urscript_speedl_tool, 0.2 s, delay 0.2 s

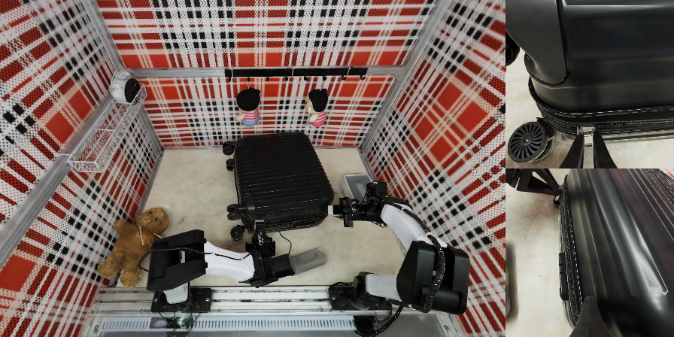R 263 719 381, -82 50 28, 5 -42 91, 0. L 17 772 331, -5 34 94, 100 0 5, 8. Camera 878, -1 77 64, 100 1 0

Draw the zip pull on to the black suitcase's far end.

speedl(in_tool([0.000, 0.000, 0.000, 0.00, 0.00, 0.00]), a=5) # right
rq_move(255) # right
speedl(in_tool([0.004, -0.015, -0.003, -0.22, 0.00, 0.08]), a=5) # left
rq_move(255) # left
